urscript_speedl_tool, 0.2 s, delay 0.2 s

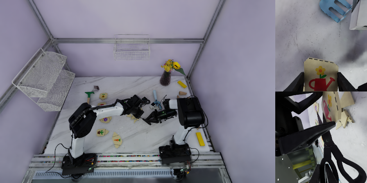R 72 816 388, -92 34 -19, 35 94 0, 8. L 15 837 469, 36 85 37, 66 4 -75, 55. Camera 904, 0 79 62, 100 0 0

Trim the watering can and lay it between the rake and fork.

speedl(in_tool([0.001, 0.000, -0.002, -0.03, 0.01, 0.01]), a=5) # right
rq_move(255) # right
speedl(in_tool([-0.008, -0.139, 0.001, 0.07, 0.00, -0.10]), a=5) # left
rq_move(122) # left
